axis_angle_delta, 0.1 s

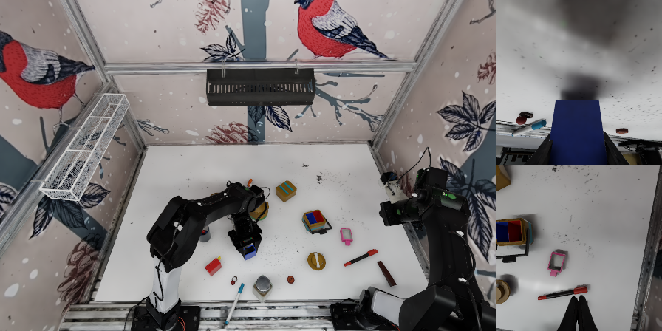R 252 -376 191, 41 7 -91, 16 -99 0, 0. L 191 48 48, -43 -17 -89, 41 -91 -2, 41. Camera -119 49 883, 64 0 -77, -1 -100 -1

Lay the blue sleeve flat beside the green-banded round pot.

right position: 0.0 0.0 0.0; rotation: 0.36 0.93 0.07 0.1
left position: 2.2 0.9 3.9; rotation: 0.70 -0.71 -0.10 17.0; gripper: 3.1
